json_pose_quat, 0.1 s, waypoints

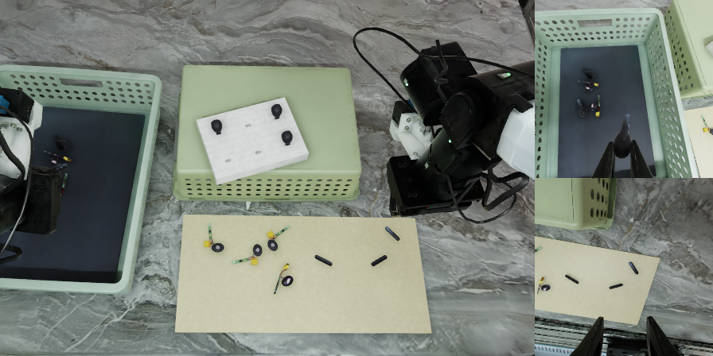R 248 -220 120, -1 4 -100, 14 -99 -4, 39. L 268 239 153, 61 -15 -78, -16 -99 6, 14. Camera 4 9 712, 43 -6 -90, -3 -100 6
{"right": {"position": [0.248, -0.220, 0.120], "rotation": [0.021, -0.997, -0.070, 0.003], "gripper": 0.039}, "left": {"position": [0.268, 0.239, 0.153], "rotation": [0.055, 0.940, -0.066, 0.330], "gripper": 0.014}}

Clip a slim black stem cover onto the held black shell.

{"right": {"position": [0.249, -0.230, 0.118], "rotation": [0.002, -0.997, -0.080, 0.004]}, "left": {"position": [0.243, 0.278, 0.098], "rotation": [0.027, 0.976, -0.057, 0.208], "gripper": 0.000}}
